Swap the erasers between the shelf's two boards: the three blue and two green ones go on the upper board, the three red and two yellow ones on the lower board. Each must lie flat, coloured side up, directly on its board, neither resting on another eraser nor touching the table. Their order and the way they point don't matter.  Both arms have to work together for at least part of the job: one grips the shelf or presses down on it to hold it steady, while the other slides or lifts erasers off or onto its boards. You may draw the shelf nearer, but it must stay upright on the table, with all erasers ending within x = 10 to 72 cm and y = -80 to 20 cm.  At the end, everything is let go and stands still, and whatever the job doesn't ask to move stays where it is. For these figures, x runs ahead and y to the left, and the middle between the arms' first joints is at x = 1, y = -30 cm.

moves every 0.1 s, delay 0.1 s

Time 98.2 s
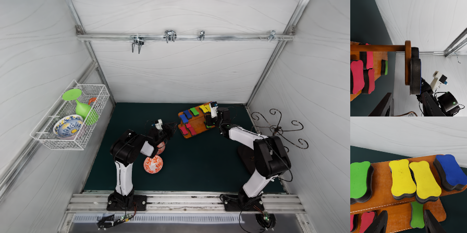C549 R551679409475547585596501528047 L500684393570501571502400500040

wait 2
R515501498496509500507
R530502497491519500507
R537501498489524499500
R539497499490526499500
R522494505495515499500
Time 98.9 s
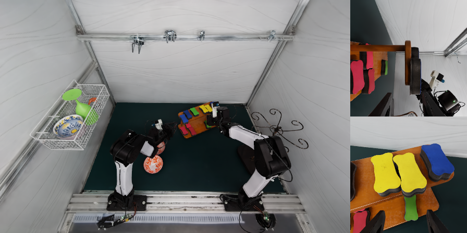C549 R556680409488554583599502513054 L500684393570501571502400500040

R506494510500505500500
R500498509
R501503506
R502505504
R502504504
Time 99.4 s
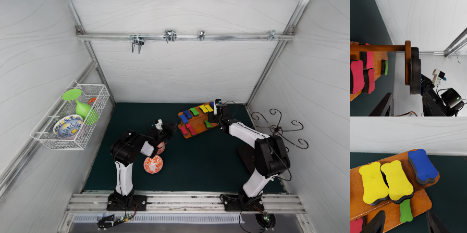C549 R559677411494555584600502506054 L500684393570501571502400500040

R502503504
R502503504
R501502503
R500500503
R500498502
R500498502
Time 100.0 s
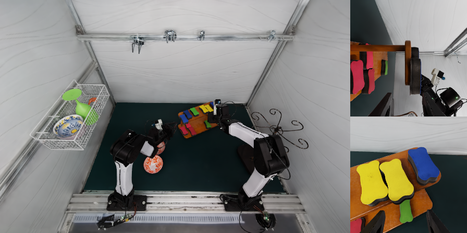C549 R559679411494555583600502506054 L500684393570501571502400500040

hold
hold
hold
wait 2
R501502505498499498500
R502504511498499497500
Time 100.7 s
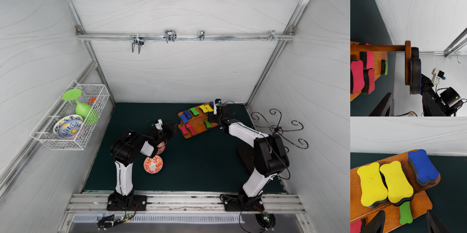C549 R559678412494554584600502506054 L500684393570501571502400500040

R499504515497500497500
R495507514496501498500
R491506512497500499500
R491504510498500500500
R494505504
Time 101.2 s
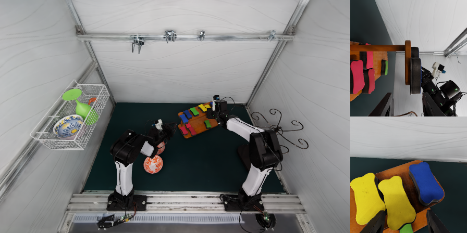C549 R558677420494554584600501507054 L500684393570501571502400500040

R495505499
R496505496
R497505496
R496505496
R497505496
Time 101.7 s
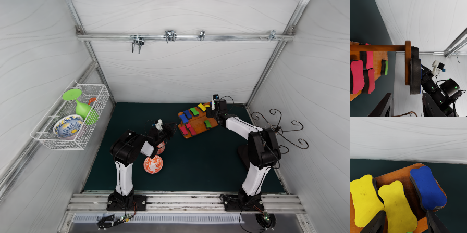C549 R557677421494553584600501507054 L500684393570501571502400500040

R497505496
R498504497
R499503498
R500502499
hold
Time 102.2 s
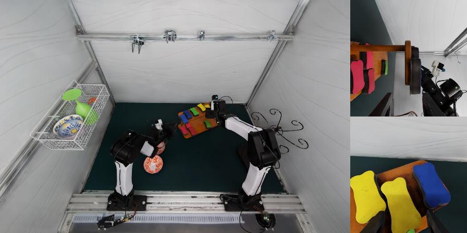C549 R556678420494555583600501507054 L500684393570501571502400500040

hold
hold
R501500500500500500470
R500500500500500500470
R500500500501500500483
